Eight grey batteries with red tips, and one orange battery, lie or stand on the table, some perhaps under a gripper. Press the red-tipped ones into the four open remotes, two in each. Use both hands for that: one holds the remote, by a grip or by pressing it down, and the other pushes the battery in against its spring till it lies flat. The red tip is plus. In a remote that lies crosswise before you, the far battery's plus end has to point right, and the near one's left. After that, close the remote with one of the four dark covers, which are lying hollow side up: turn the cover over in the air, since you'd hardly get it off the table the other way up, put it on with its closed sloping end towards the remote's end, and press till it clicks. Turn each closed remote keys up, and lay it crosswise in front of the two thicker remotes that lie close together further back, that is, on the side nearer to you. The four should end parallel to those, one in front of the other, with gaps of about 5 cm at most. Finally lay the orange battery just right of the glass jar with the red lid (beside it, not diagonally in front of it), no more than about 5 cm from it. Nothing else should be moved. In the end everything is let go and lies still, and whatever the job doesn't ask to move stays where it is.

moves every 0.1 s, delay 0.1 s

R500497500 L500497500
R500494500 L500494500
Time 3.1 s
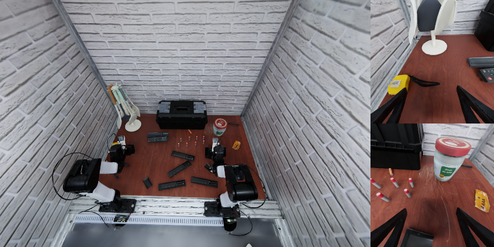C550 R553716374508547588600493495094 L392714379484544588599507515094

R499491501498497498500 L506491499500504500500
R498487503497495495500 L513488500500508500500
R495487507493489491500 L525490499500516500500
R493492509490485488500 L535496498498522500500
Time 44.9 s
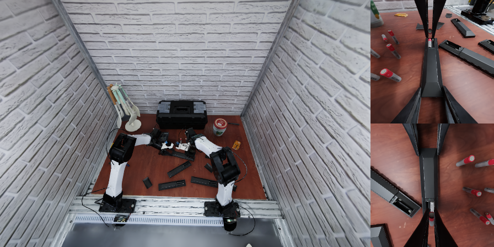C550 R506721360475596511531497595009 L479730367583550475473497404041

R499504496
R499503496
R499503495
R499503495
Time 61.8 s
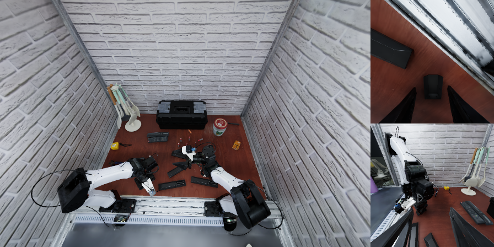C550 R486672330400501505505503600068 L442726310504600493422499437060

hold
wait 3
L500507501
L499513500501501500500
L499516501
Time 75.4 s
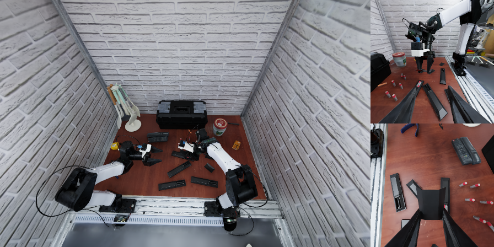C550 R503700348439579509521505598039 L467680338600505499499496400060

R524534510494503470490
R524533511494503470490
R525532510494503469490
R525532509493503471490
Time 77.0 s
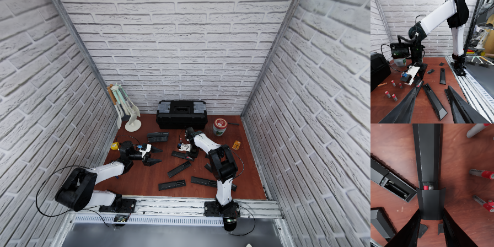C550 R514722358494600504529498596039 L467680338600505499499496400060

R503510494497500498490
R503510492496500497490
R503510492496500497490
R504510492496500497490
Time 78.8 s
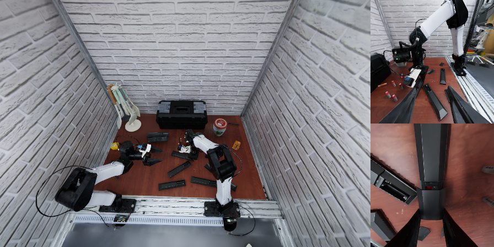C550 R516727355497600500529501596039 L467680338600504499499497400060

R497504506503500501490
R496501507503500501490
R497502506503500501490
R497504506
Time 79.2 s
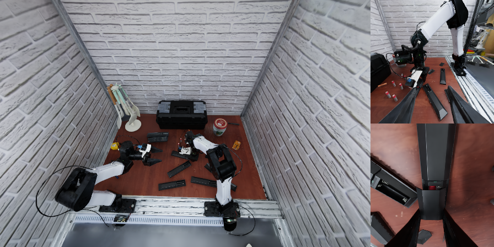C550 R516728355498600500529501596039 L467680338600504499499497400060

R498506506
R498508504
R499508503
R499506503
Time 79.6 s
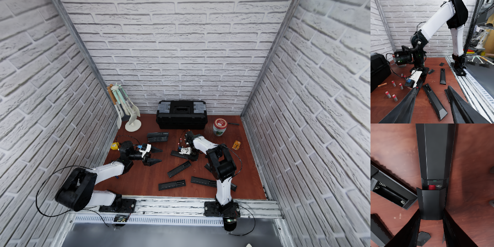C550 R515729355497600502529499596039 L467680338600504499499497400060

R499505502501500501517
R499504502501500501517
R499502502501500501512
R499500502
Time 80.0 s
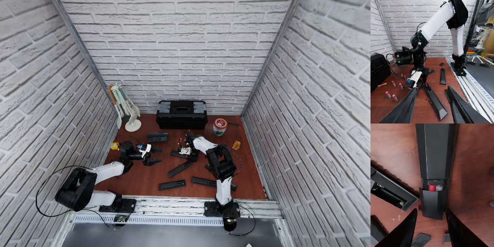C550 R515730356497600502529499596055 L467680338600504499499497400060

R497485505504500502500
R496472508508500504500
R487465507503500502500
R479460506498500500500
R481467505497500500460
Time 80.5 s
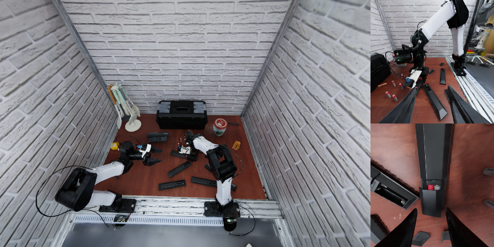C550 R513726357496600504529497596055 L467680338600504499499497400060

R491484499496501499460
R504501490494501498471
R505504491495501498492
R503503496497501499500
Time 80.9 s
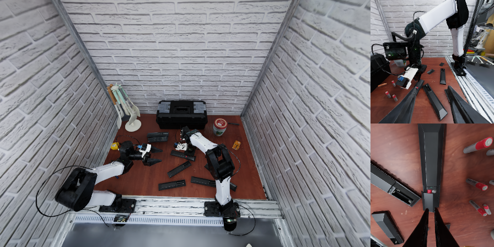C550 R509720359496600503529498596009 L467680338600504499499497400060

R503504497
R503507497
R502509497
R502511498
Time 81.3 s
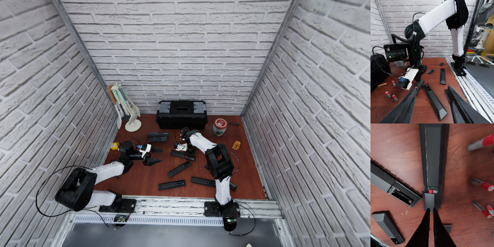C550 R509722358497600502529499596006 L467680338600504499499497400060

R501512501
R500512502
R500511503
R500510503
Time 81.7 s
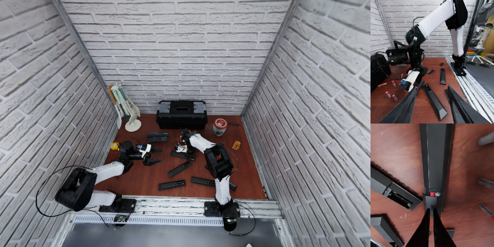C550 R510726357497600500529500596006 L467680338600504499499497400060

R499509503
R504515495497500499500
R509522486492500496500
R514531478488500494500
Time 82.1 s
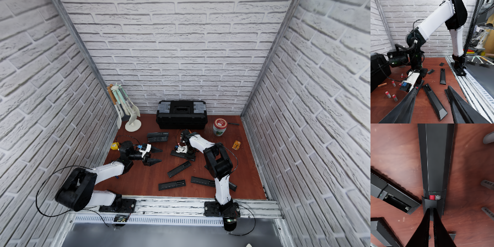C550 R510727357497600500529500596006 L467680338600504499499497400060

R519541470484500491500
R519540470485500491500
R518540470485500491500
R512528481490500494500
R507518489494500497500
R503507497498500499500
R499497502501500501500
R500488502501500501540
R500478502501500501540
R493478505501500501530
R485479508502500501509
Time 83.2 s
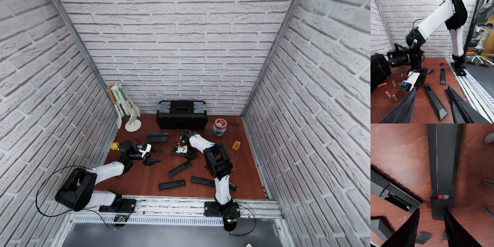C550 R510726357498600499529501596047 L467680338600504499499497400060

R479488509502501502505
R479500506
R486506503
R493509502
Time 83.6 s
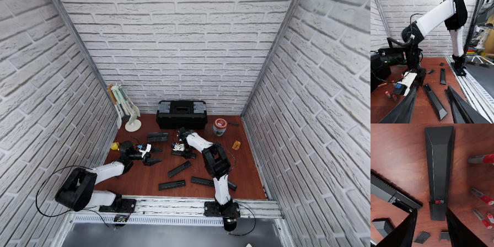C550 R504724359497600501528500596054 L467680338600504499499497400060

R496506504
R496506505
R497508504
R498510502
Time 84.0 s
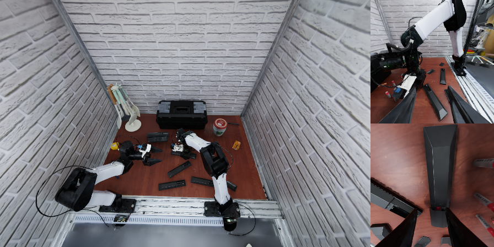C550 R503727359497600501529500596054 L467680338600504499499497400060

R499510501
R499510500
R500512499
R500511498
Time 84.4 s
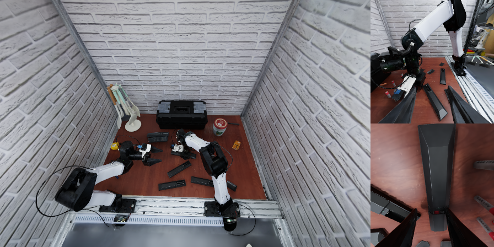C550 R503729360496600503530499596054 L467680338600504499499497400060

R500509498
R500509497
R500508496
R501507495497500499500
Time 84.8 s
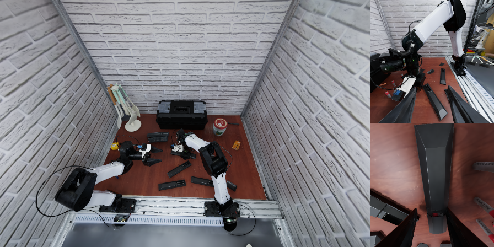C550 R502729361496600504530498595054 L467680338600504499499497400060

R501506495497499499500
R501506495497500499500
R502505494497500499500
R502505494497500499500
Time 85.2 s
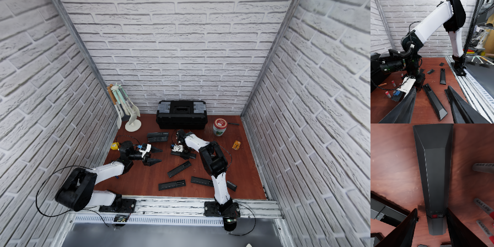C550 R502730361496600504530497595054 L467680338600504499499497400060

R502504494497500499500
R502504494497500499500
R502504494497500499500
R502504495
R502504495497500499500
R502504495
R502504495
R502504495
R502504495
R502495495
R502487495
R509477495497499499500
R514468497498498500500
R520468503501497501500
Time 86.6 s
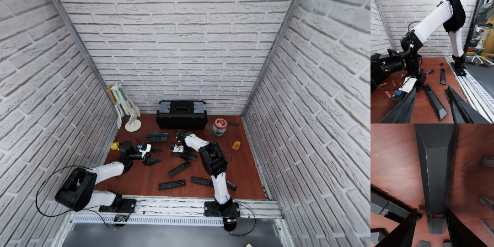C550 R504730358498600499529502596054 L467680338600504499499497400060

R521469509504496503500
R520469514507496504500
R516469514509496505500
R511470513510496505500
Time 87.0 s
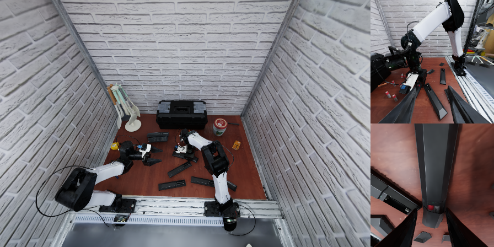C550 R511729356501600492528507596054 L467680338600504499499497400060

R506472514510496505500
R505473515510497505465
R505473516510497505465
R507473516510498504481
